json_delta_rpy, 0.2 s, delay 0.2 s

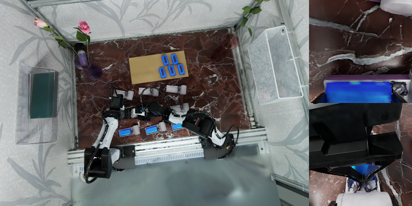R 230 178 30, 11 91 -40, 99 -12 -1, 56. L 239 257 30, 16 -3 -99, -11 -99 2, 72. Camera 108 72 1103, 16 -2 -99, -11 -99 0

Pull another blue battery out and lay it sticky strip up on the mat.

{"right": {"position": {"x": -0.2, "y": 0.4, "z": 0.1}, "grip": 0.15}, "left": {"position": {"x": 0.8, "y": -0.3, "z": 12.6}, "rotation": {"roll": -0.1, "pitch": -0.1, "yaw": -0.2}, "grip": 0.59}}
